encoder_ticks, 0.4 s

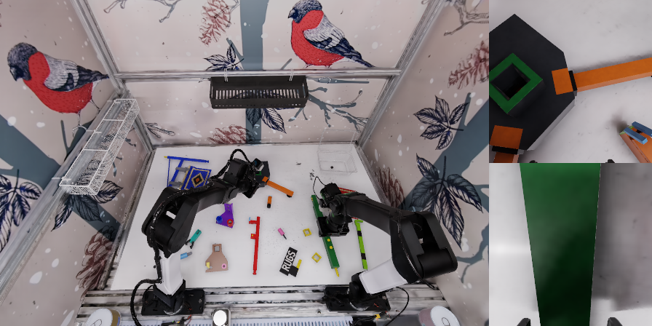R joints 12 87 44 -48 0 9, 220 -260 24, -1 0 -100, 4 -100 0, 44. L joints -31 109 68 -2 11 10, 418 19 100, 53 -52 -67, -71 -70 -1, 36. Camera -126 65 876, 65 -1 -76, -2 -100 -1
2180,3040,2550,1502,2051,2145,44,1701,3287,2819,2027,2173,2160,36

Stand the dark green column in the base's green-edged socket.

2180,3063,2542,1540,2052,2140,40,1701,3287,2819,2027,2173,2160,36
